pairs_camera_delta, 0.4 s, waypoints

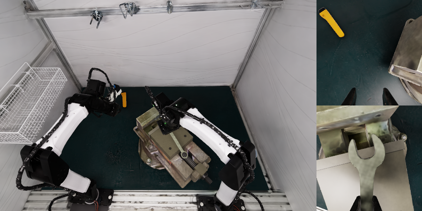R 49 107 766, -5 37 93, 90 -39 20, 14. L -219 19 837, 31 15 94, 88 34 -34, 35. Camera 870, -4 -63 -78

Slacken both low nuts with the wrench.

R: position x=-3 y=-8 z=+19 rotation rx=-0.2 ry=-6.0 rz=-1.6 grip=-14 | L: position x=-14 y=+0 z=+0 rotation rx=+0.8 ry=-1.9 rz=-2.5 grip=+1
